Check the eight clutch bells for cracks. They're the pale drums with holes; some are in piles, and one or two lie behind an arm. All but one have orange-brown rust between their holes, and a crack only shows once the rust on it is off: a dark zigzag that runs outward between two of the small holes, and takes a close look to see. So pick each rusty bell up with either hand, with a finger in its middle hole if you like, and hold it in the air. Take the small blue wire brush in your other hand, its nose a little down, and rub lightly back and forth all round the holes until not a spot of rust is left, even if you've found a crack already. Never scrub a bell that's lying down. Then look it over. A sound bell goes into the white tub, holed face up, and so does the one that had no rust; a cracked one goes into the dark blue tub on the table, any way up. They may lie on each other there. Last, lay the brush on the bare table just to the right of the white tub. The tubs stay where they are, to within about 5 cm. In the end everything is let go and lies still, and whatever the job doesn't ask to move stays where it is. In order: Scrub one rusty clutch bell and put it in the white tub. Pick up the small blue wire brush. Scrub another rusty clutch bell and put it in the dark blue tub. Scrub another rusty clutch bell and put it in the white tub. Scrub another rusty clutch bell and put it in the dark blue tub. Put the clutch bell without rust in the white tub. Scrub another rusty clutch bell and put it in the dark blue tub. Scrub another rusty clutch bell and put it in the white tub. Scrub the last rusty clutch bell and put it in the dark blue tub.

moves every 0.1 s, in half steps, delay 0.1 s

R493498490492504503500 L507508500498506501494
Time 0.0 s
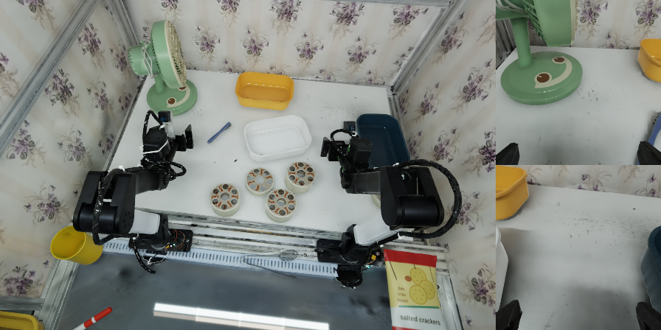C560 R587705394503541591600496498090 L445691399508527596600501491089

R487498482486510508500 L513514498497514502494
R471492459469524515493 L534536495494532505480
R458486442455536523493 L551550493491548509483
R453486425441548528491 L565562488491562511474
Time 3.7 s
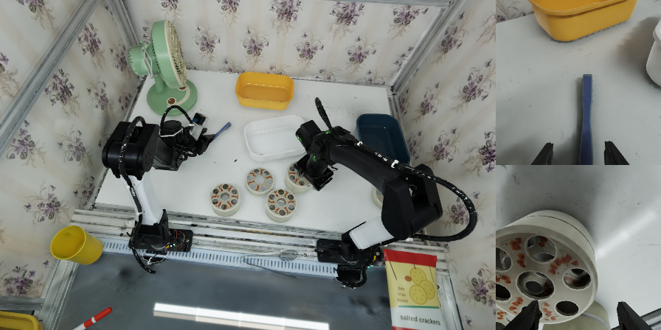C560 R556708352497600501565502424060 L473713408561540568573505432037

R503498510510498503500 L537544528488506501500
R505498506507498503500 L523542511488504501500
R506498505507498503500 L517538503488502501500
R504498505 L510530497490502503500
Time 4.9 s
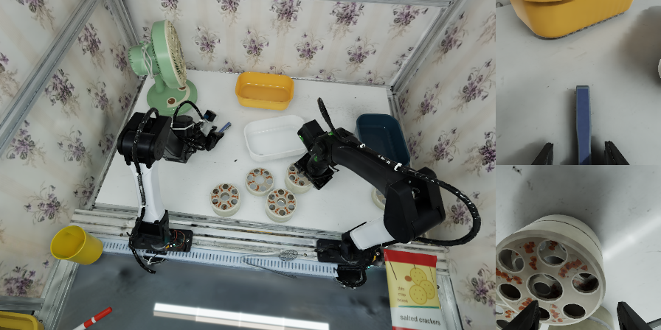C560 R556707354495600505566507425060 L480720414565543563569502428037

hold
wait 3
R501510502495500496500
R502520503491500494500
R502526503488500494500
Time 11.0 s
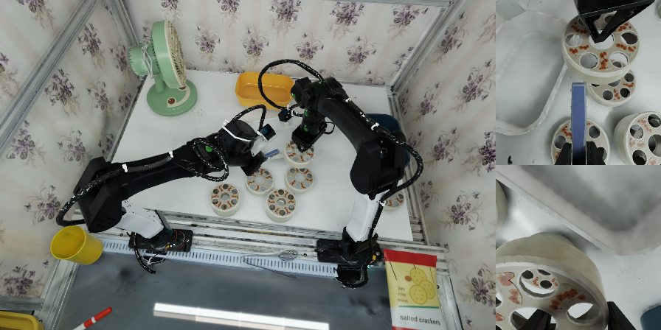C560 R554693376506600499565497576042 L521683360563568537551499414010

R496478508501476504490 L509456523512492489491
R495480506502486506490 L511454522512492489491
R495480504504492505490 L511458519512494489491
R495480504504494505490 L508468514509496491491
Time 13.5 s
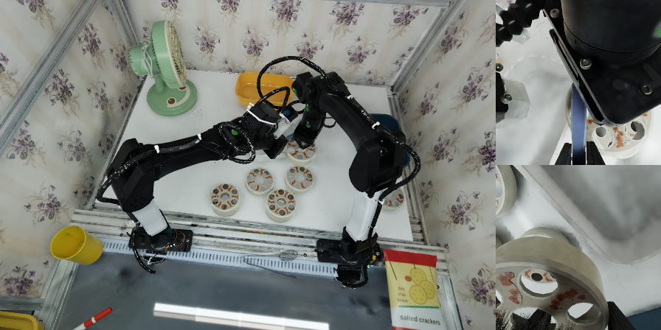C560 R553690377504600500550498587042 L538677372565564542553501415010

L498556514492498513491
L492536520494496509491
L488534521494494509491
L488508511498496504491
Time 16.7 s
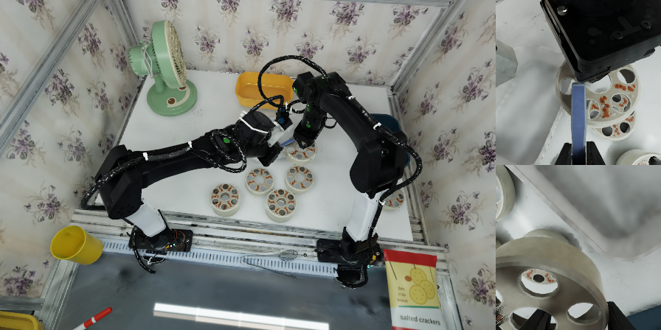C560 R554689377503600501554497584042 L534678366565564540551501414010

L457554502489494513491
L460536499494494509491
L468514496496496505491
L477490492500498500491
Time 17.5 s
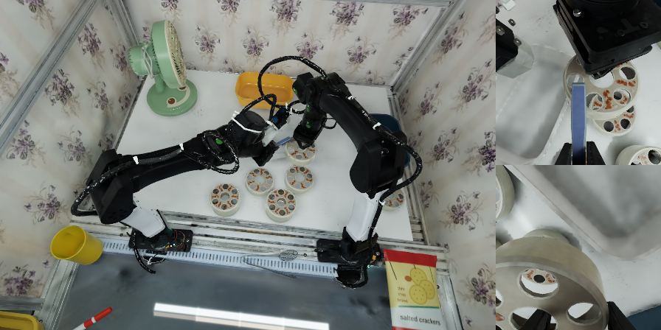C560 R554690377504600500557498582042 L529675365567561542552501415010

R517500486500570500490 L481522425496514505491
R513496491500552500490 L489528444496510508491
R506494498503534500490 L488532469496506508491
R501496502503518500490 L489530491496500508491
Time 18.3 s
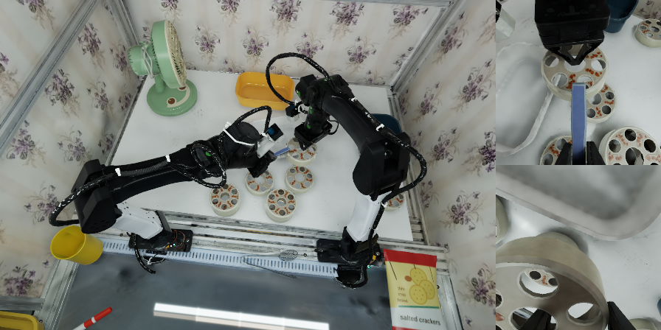C560 R556690375504600498580498560042 L527674355571560537546501411010

L493518497496500505491
L496510498
L497506500
L500504500
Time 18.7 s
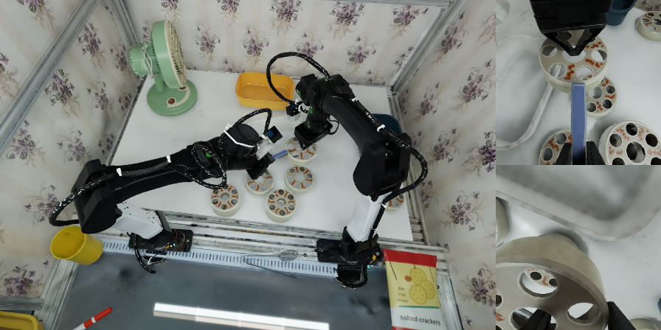C560 R555690375504600499581497559042 L526676354569562537546501411010

hold
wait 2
L526504523500498503491
L550506545498496504491
L557506548498496504491
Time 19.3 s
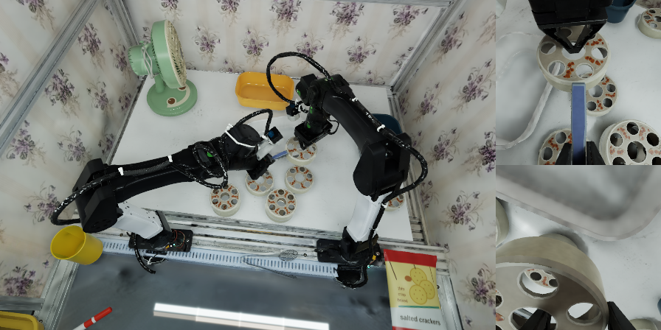C560 R555690375504600499581497559042 L528678355568564536546501411010

L546498541498496501491
L526506523500498503491
L515526514497498507491
L497530507496498508491
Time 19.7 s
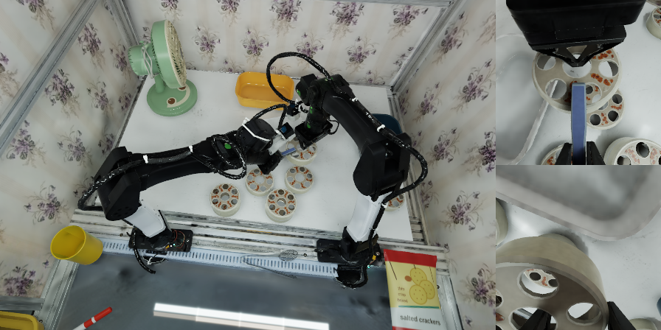C560 R556690376504600499581497559042 L534681360566566535547501412010

L482534498494498509491
R496500495 L470534492494498509491
R496500495 L459534488494498509491
R496500495 L469506491498498504491
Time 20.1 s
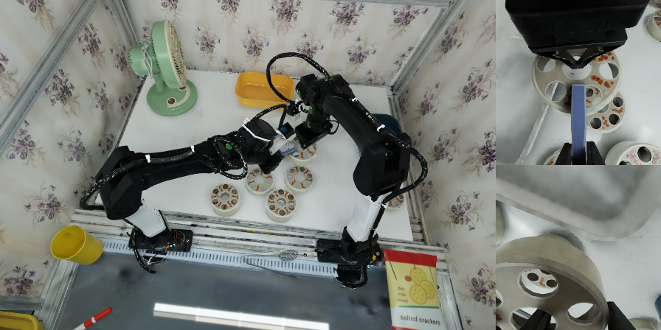C560 R556690376505600500581496559042 L534681360567565536547501412010

R498498497 L483478497500498500491
L506486505
L524494512500500503491
L517514510497500507491
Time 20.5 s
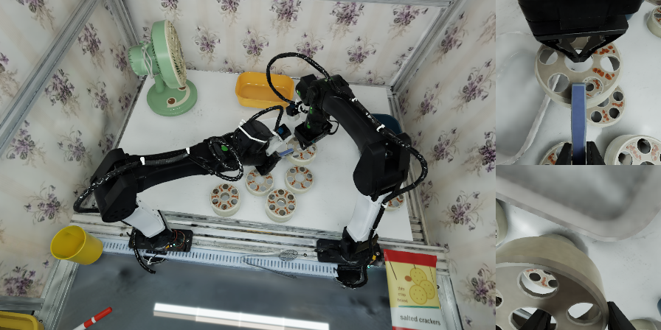C560 R556690376504600499581497559042 L532681360566566536547500412010

L504532505495500511491
L478532494494498509491
L464530484494498509491
L464520484496498508491
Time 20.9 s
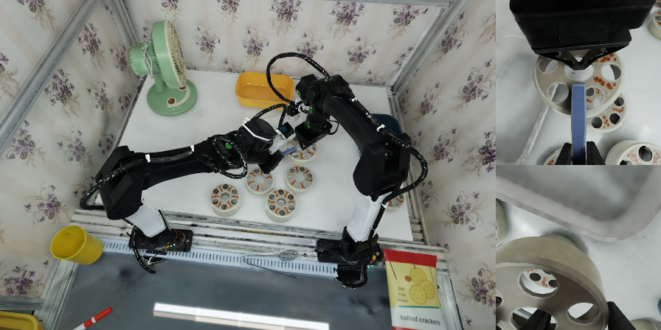C560 R556690375504600499581497559042 L534681361566566536547500412010

L468508486497498507491
L477488492500498503491
L485468496502498496491
R504500492500534500490 L498468497502500496491
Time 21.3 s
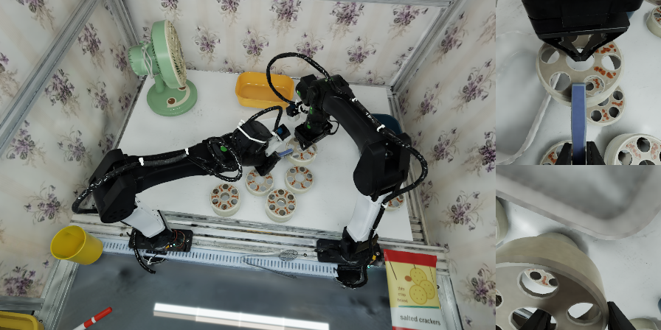C560 R556690375504600499581497559042 L531681359566566536547500412010

R508500484500570500490 L513472501
R510504476500600500490 L521478502503502498491
R509508471498616501490 L530478503
R503510480498598501490 L530488508
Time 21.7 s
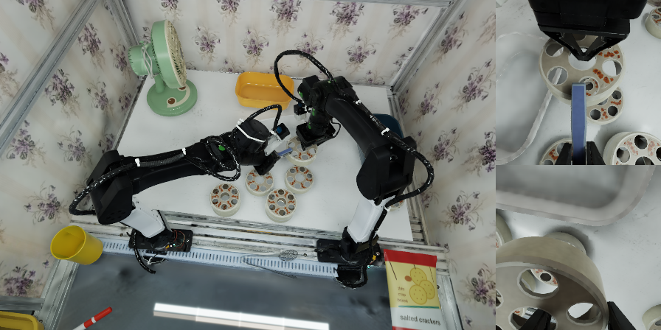C560 R557689372504600498595497533042 L531679359566566536547500412010

R500510490500578500490 L527500507500502500491
R497512500500548500490 L521518509498500504491
R498512504500530500490 L517530507496500508491
R496508508503516500490 L506532498496502508491
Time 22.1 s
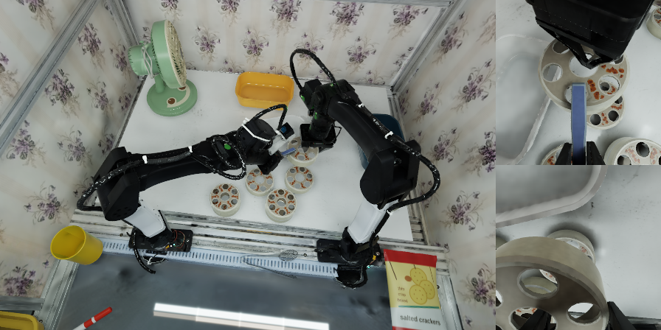C560 R557689369504600495600496498042 L534681360565566536547501412010

R494506512504510502490 L493534487496502508491
R491504511504506502490 L481532477493504507491
R491504511505504504490 L473532470493504507491
R491504511 L480506475495504504491
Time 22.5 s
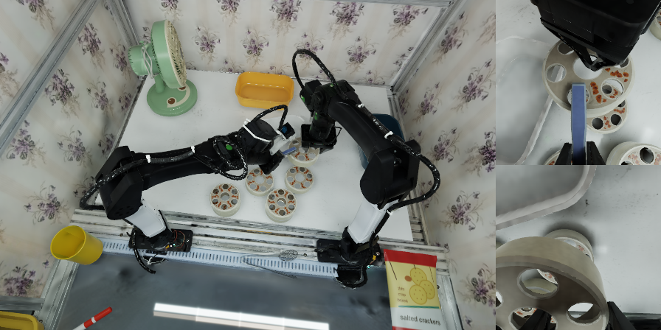C560 R558689369505600495600495493042 L534681361566565537548502412010

R494504509 L490480483497504500491
R497504510 L508488497497502502491
R499502506 L523498508
R499502506 L517518503495502506491
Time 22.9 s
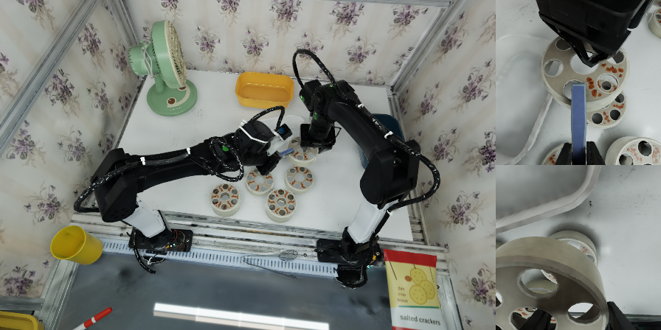C560 R557689370503600495600497492042 L533681360565566537548502412010

R501502504 L507534493491504509491
R498502504 L489532478493506507491
L478530469493506507491
R497500502 L478518469494506505491
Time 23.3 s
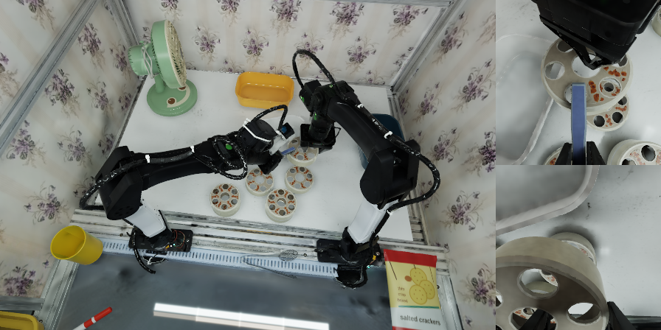C560 R557690370504600496600496491042 L534682361565566538548502413010

L479506471495506504491
L487486475497506500491
L493468480499506496491
R500498490499536498490 L486468478501504494491
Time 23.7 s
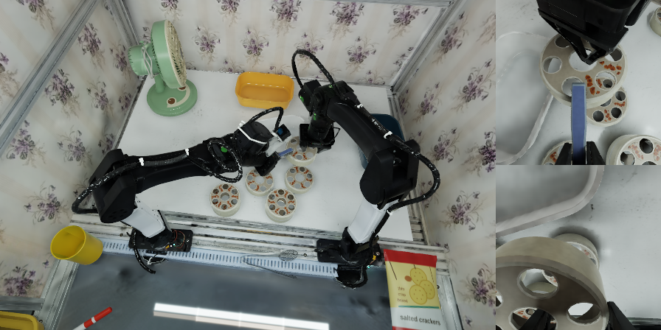C560 R556690371503600497600497492042 L531681359565566537548502412010

R500498476496572498490 L478472476503504493491
R495498466496602498490 L471478477503502493491
R492500459494616499490 L468486479
R497502468494588499490 L479490485
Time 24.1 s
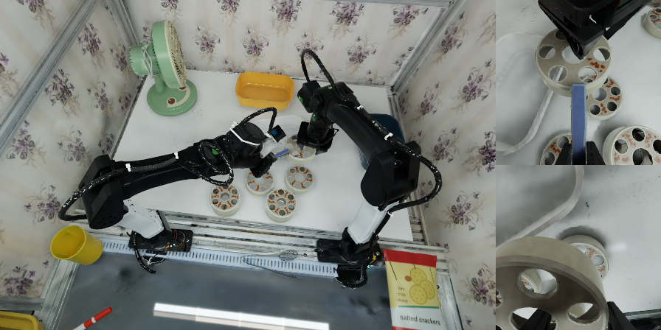C560 R555690370501600498592498461042 L528678356567564537547502412010

R502502479495558496490 L491492491
R508504487495530496490 L498492494
R509504489496516495490 L499494496
R509504489496508495490 L499494496
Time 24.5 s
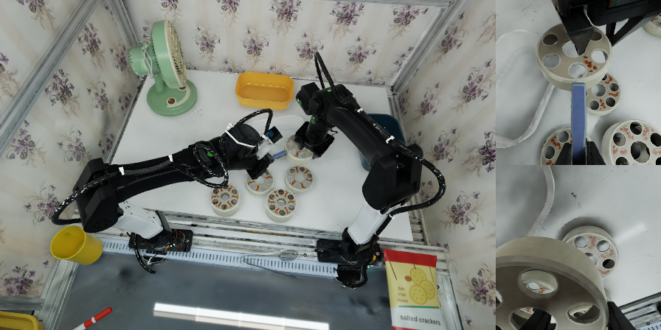C560 R554689368499600497577499436042 L526678355567564537547501412010

R509504489495504494490 L501494494
R507502490496500495490 L499494496
R507500493 L500494497
R505500494 L499496498
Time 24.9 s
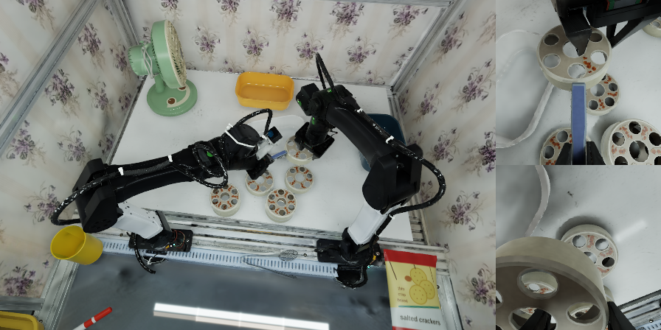C560 R554690367499600496575498434042 L526677355568563537547501412010

R505500494
R505500496
hold
hold
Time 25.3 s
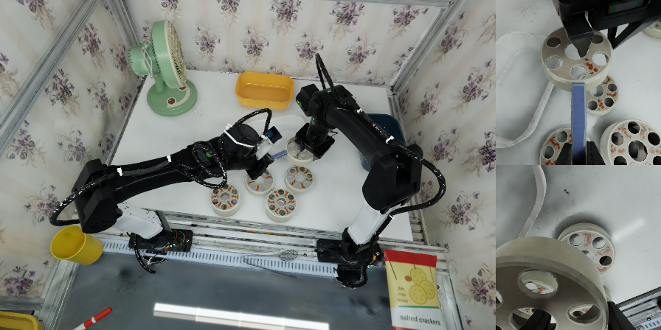C560 R554690366500600495575497434042 L526677355568563537547501412010

hold
hold
hold
hold
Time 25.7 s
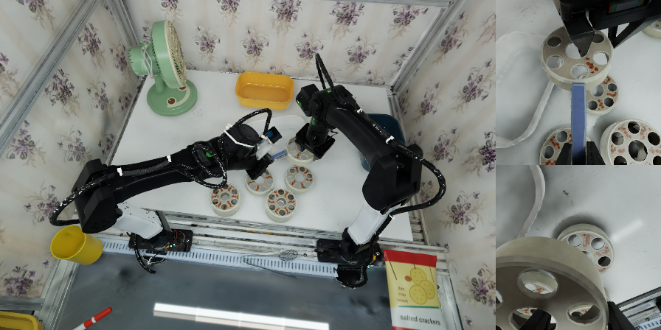C560 R555690366500600495575496434042 L526677355568563537547501412010

L535500504500504500491
L571502510500506503491
L578506516498506504491
L566506519
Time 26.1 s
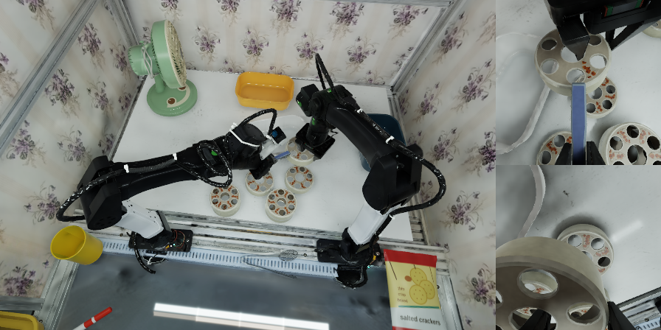C560 R555690366500600495576496435042 L530678355568565535545501411010

L533520515496500505491
L523532511496500508491
L514532502496500508491
L503536490496502508491
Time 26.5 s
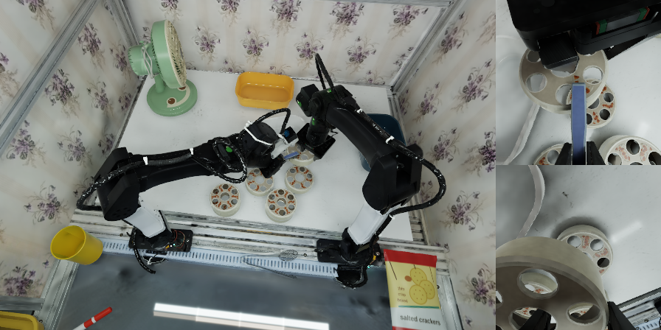C560 R555690367501600495576496435042 L536681357567566533544501410010

R496500501 L490534480494502509491
R494500499 L486534473494504509491
R496500501 L486508483498502504491
R494498502 L489480495502500499491
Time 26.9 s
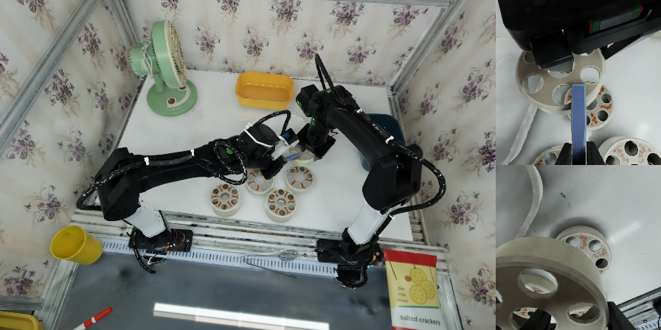C560 R555690366502600495576495435042 L536681355568566533543501410010

R497498502 L501488512500496500491
L511498526498494501491
L512518516496498505491
L507534507494498509491
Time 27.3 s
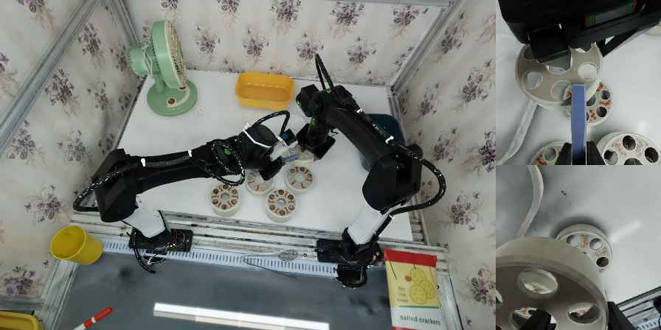C560 R555690366501600495576496435042 L535681355567566533543501410010

L496534491496500508491
L486532478494502509491
L484522482497502507491
L483512483496500505491
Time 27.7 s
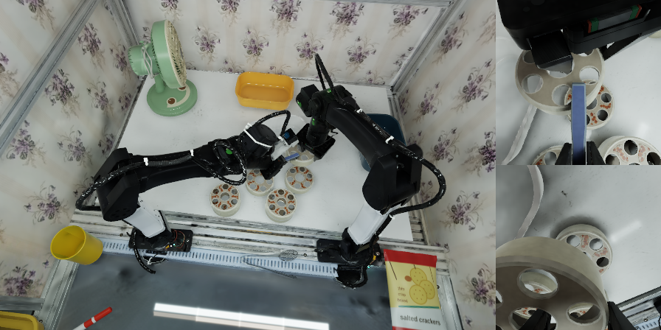C560 R555690366501600495576496435042 L536681355568565533543501410010

L486490491498500501491
L491470494502498496491
L462470502504494495491
L436474507504488492491
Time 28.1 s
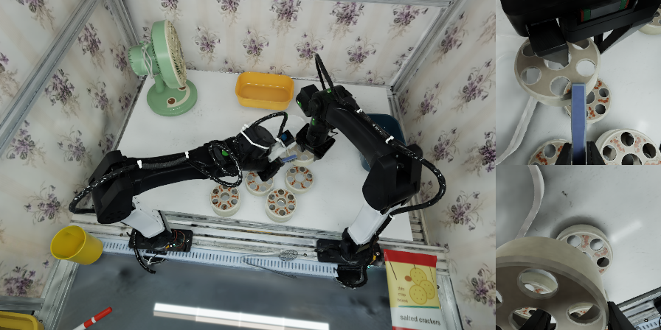C560 R555690366501600495576496435042 L534680353568565533542501409010

L443486506502490496491
L468496511502492499491
L494500509
L500508507
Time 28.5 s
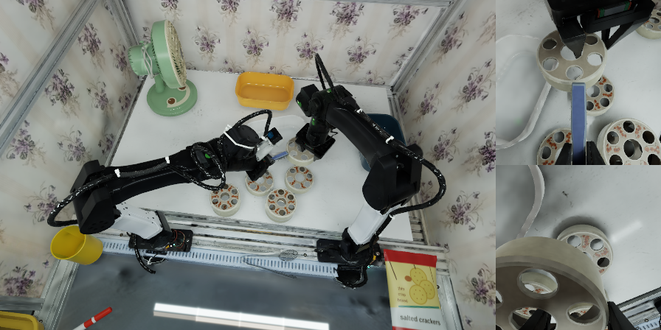C560 R555690366501600495576496435042 L526676353569562536545501411010

L500508507
L500508507
L500508507
L500508507
L501506504
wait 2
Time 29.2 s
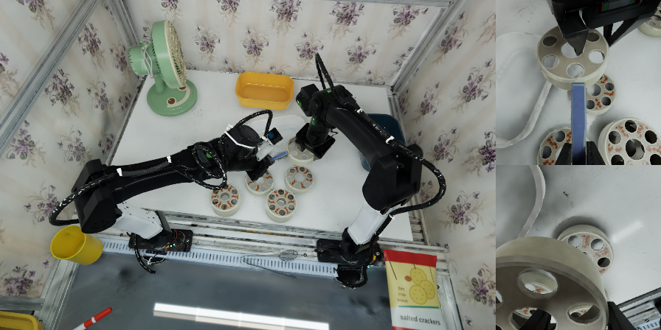C560 R555690367501600495576496435042 L526677354569563536546501411010

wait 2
R489506513 L489496508499496498491
R479510525 L476496515499492498491
R451524562503498500490 L442492532502480499491
R428544589 L413484543500472497491
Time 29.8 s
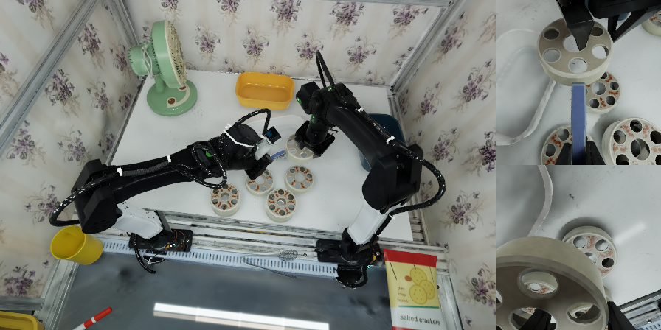C560 R553688369500600498576499435042 L524678356567564538548501412010

R411562609497494500490 L385472553502464496491
R403568619499494498490 L373470560502460496491
R413576602 L375480556500460500491
R424582579499496498490 L380490549497462502491
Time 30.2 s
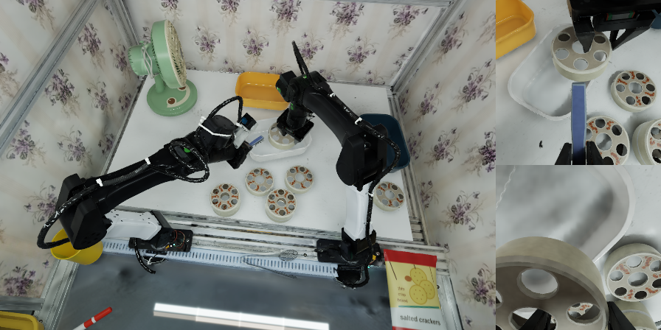C560 R539694388499600500578501437042 L507674367560561552565502424010

R450596536 L399496538495468504491
R467606509493500497490 L414498528497474502491
R472592495493502497490 L442498512496484501491
R471578494495502496490 L461498504497492500491
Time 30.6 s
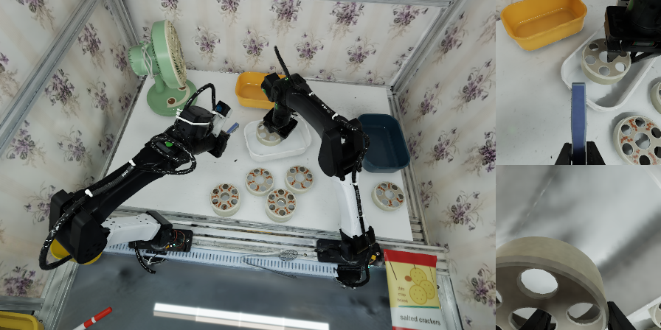C560 R531705395499600500579501439042 L490673376548562563579502438010

R472558498 L482498496
R476548498 L493498493
R486542495 L499498488
R496542495493502497490 L502496489
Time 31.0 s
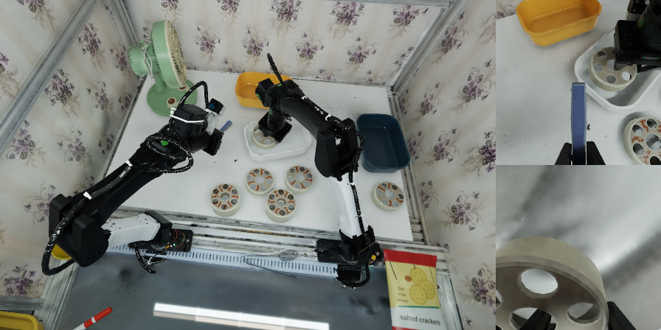C560 R527709395498600501579502439042 L487673377545562564581501442010

R501542494492502496490 L500496490
R501540494492502496490 L500496490
R501540494494502495490 L500496490
R501538494494502495490 L500498493
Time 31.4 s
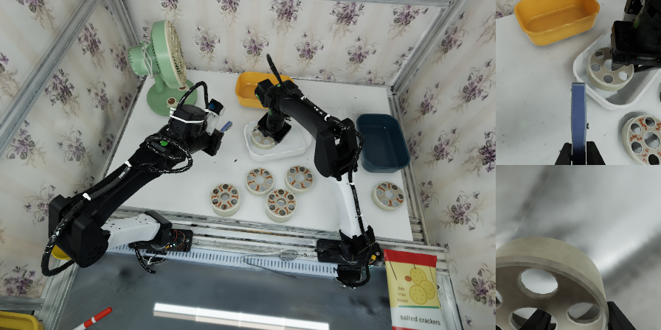C560 R527710395498600501579502439042 L487673377546562564581501441010

R501532494495502496490
R503522493
R501510494
hold
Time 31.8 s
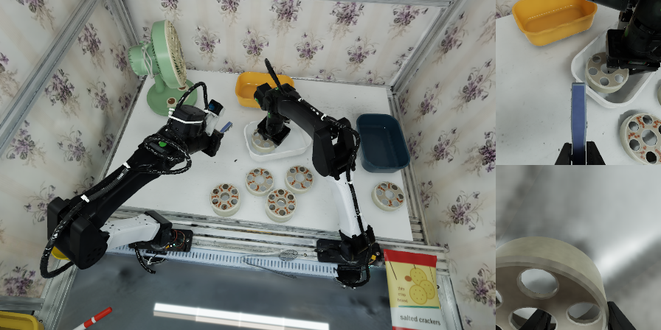C560 R527714394499600498578499438042 L487673376546562563580501440010

hold
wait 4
R496512498497498500490
R492526499495498496490
R490534500495496496490
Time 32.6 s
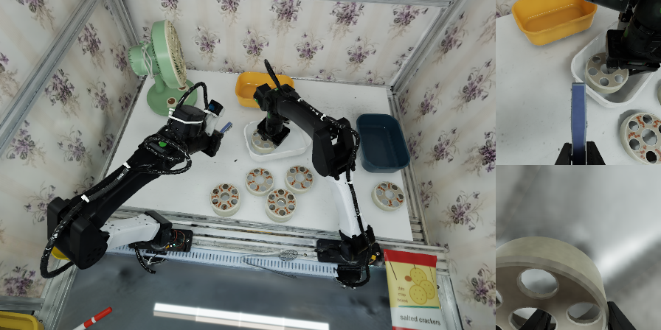C560 R527715394500600498578499438042 L487673376546562563580501440010

R491536501495498496490
R494518505
R495510506
R495510506499498498514
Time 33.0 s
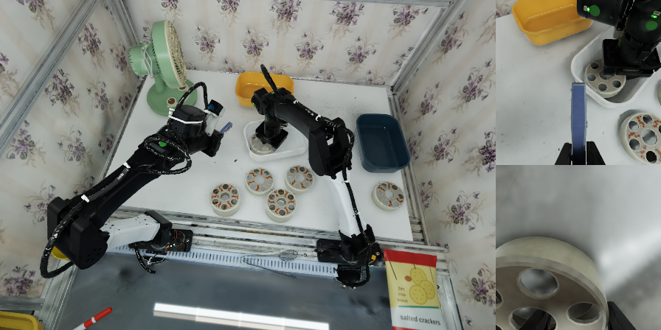C560 R526719393501600495579496439042 L487673376546562563580501440010

R496510505499498498511
R496510505500498500510
R500516497
R502518496
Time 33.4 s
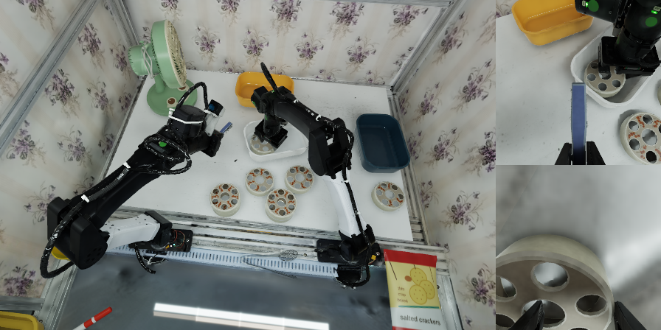C560 R525718395500600497579498439053 L487673376546562563580501440010

R501516494
R501504494
R502492496500498500500
R500476497502498503500
R499460498506498505500
R500456497506498505500
R500450497509498506500
R500456497508498504500
R502468496
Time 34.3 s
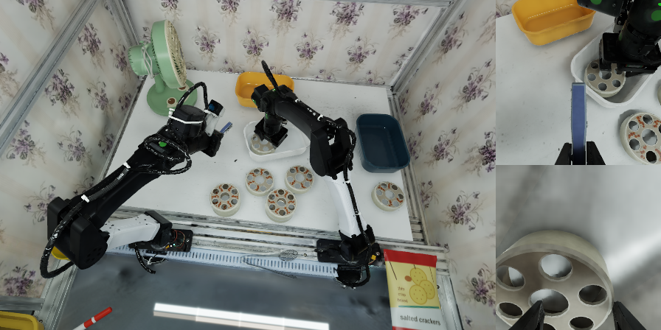C560 R525715395499600500579501439053 L487673376546562563580501440010

R506484491
R507494490
R509494489
R509494489
R507492490
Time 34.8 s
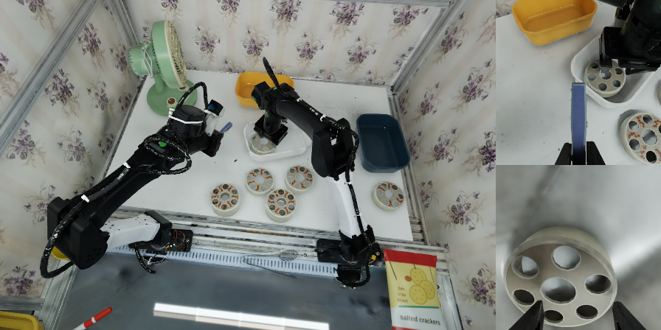C560 R524713395497600501579503439053 L487673376546562563580501440010

R505490494
R505492496
R505496496
R504502495
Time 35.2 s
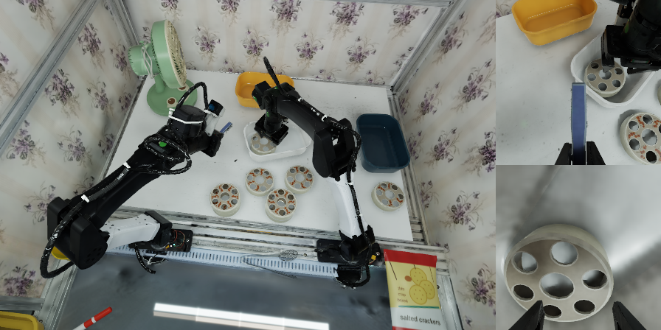C560 R524712395497600502579503439053 L487673376546562563580501440010

R503502498
hold
hold
hold
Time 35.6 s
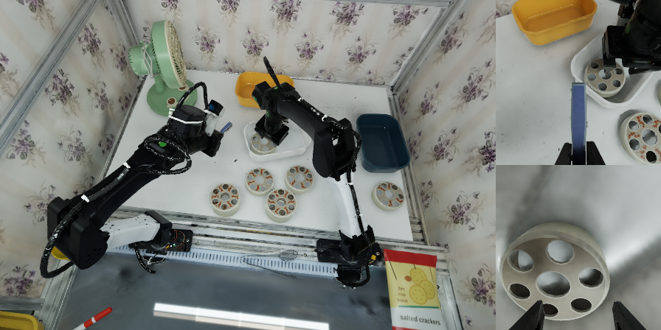C560 R525712394498600501579502439053 L487673376546562563580501440010

hold
R501484502
R501466502
R506442478503486500500
R511426453503472500500
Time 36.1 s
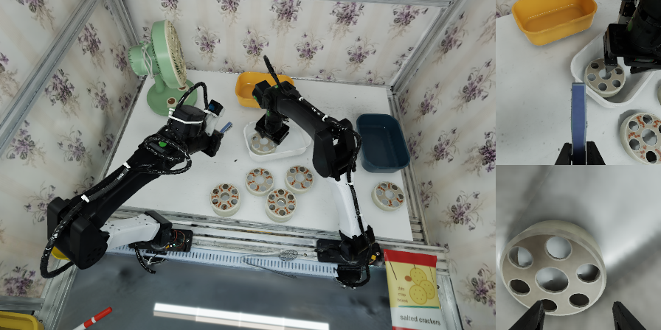C560 R525709394498600501580502440053 L487673376546562563580501440010

R524444404503448498500
R529466373506428498500
R532490359507414500500
R523500375512408503500
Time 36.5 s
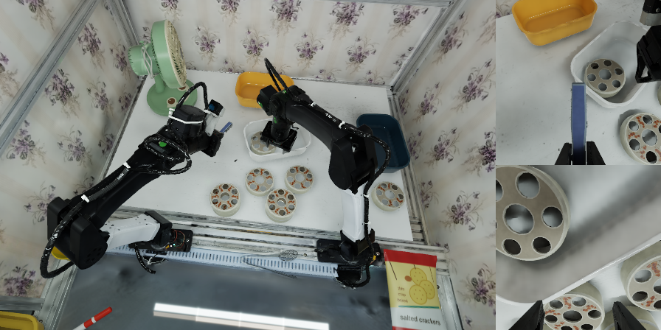C560 R531701376500600499592500462053 L487673376546562563580501440010

R517504384515406507500
R515504383515406507500
R515504383514406505504
R514504386512408506505
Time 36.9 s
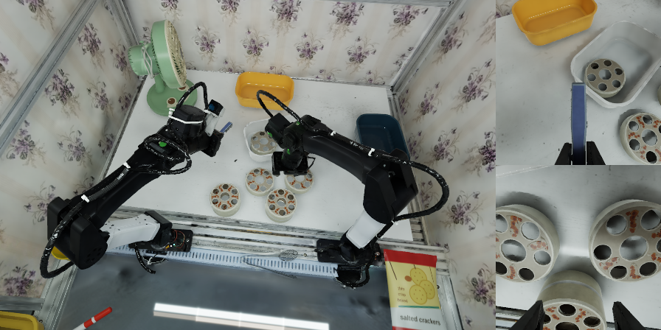C560 R537701351499600502600500508053 L487673376546562563580501440010

R509524417509428506500
R505540445507450503500
R493542480505472504500
R489536498504486505500
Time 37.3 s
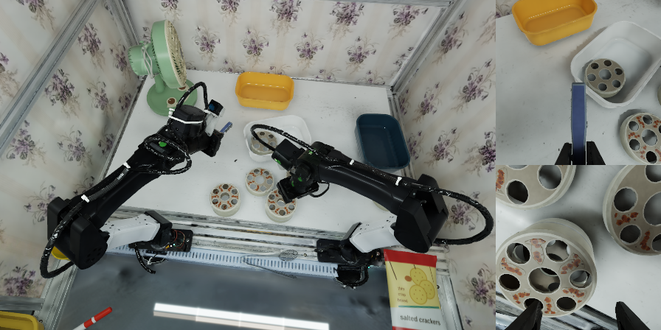C560 R542704335498600505591500543057 L487673376546562563580501440010

R485518511505494506500
R484508512505498506500
R487504509502498506500
R490504507
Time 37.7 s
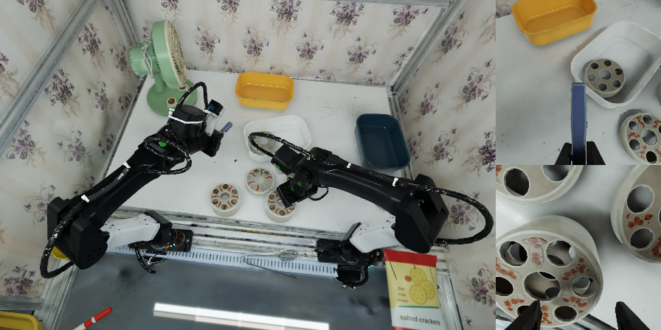C560 R541707334497600506589500546057 L487673376546562563580501440010

R492504506
R492504506
R492504503
R494506502
